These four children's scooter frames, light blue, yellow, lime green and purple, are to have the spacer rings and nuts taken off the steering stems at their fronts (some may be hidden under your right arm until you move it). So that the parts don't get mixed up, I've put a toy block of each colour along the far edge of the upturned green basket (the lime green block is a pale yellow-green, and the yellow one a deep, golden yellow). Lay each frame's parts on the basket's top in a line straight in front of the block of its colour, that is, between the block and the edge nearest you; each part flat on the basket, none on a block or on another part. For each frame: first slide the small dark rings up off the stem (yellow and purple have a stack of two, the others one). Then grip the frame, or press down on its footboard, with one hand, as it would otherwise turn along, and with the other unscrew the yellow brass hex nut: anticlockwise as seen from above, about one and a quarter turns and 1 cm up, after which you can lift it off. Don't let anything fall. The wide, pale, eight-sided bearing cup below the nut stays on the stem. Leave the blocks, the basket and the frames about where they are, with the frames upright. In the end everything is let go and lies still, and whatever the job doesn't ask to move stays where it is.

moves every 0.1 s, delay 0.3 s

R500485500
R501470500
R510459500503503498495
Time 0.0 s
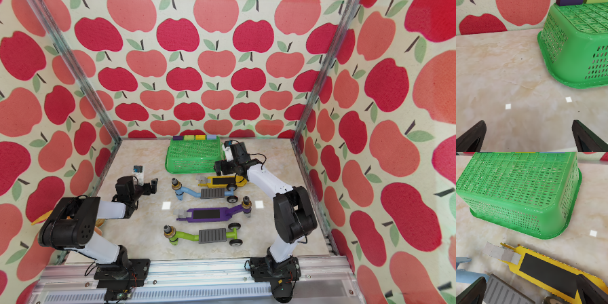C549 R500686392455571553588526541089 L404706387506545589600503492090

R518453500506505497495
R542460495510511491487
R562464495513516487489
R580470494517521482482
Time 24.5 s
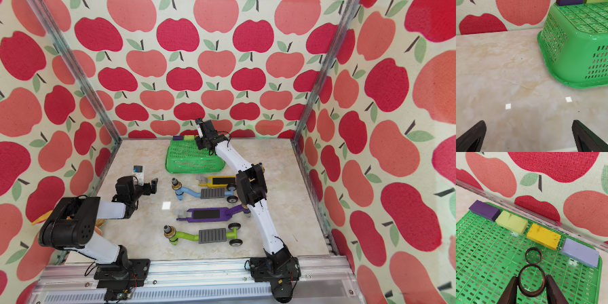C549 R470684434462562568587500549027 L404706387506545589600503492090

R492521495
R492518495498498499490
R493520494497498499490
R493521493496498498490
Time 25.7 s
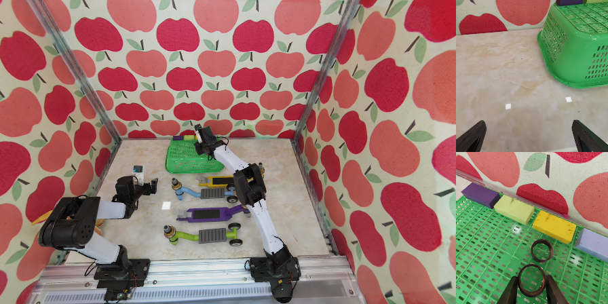C549 R468693433461564566586500551027 L404706387506545589600503492090

R501496500
R501496500
R501497500
R501497500
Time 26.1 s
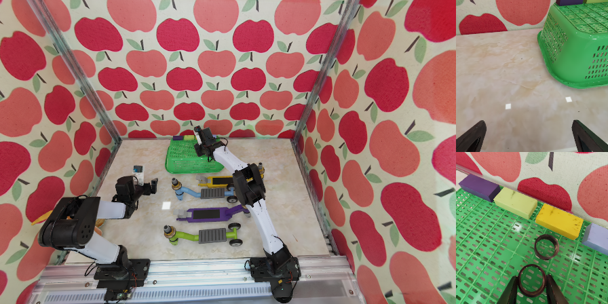C549 R468695432461565565586500551027 L404706387506545589600503492090

R501497500
R501496501
R500495501
R500495501
R501496501
R501496501
R500496501
R500495501
R500496501
R501496501
R500496501500500500508
R500496501
R500496501
R501498500
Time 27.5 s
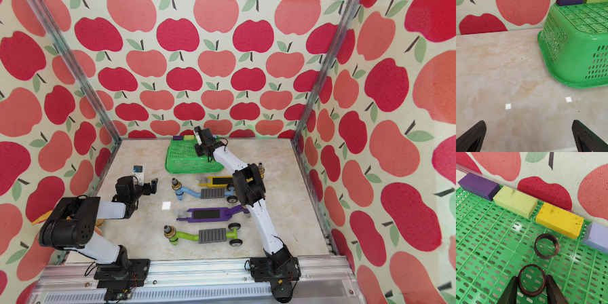C549 R468696432461565565586500551027 L404706387506545589600503492090

hold
R501501499499500500519
R500501499500500500519
R500500500500500500511
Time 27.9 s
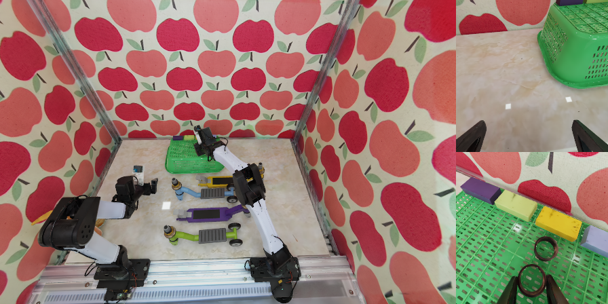C549 R467694432461565565586500551027 L404706387506545589600503492090

hold
hold
hold
R501486500 L500493500
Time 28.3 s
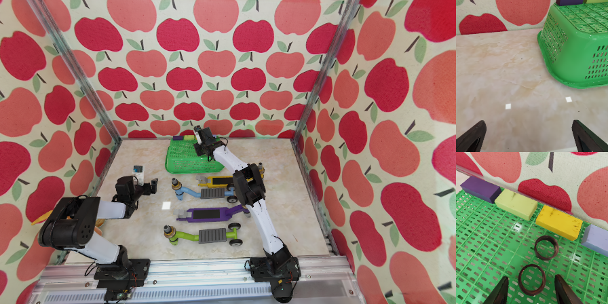C549 R468694432461565565586500551045 L404706387506545589600503492090

R501472499 L500485500
R509462495498506502500 L502470500
R518461490495512503500 L505457502
R537472479488525506500 L518452503497503500492
R552472473485535508500 L531457501491506500492
R565473467482544511500 L545461497484509501487
